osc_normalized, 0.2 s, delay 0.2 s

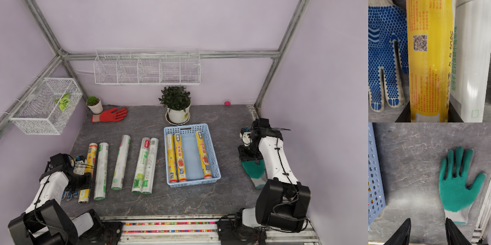R 277 -354 141, 20 3 -98, 10 -99 -1, 46. L 191 400 54, 25 5 -97, 18 -98 0, 38. Camera -114 -61 879, 63 -1 -77, -1 -100 0

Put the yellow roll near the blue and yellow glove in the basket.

[0.000, 0.000, 0.000, 0.000, 0.000, 0.000, 0.02, 0.050, -0.161, 0.116, -0.001, 0.002, -0.061, 1.00]
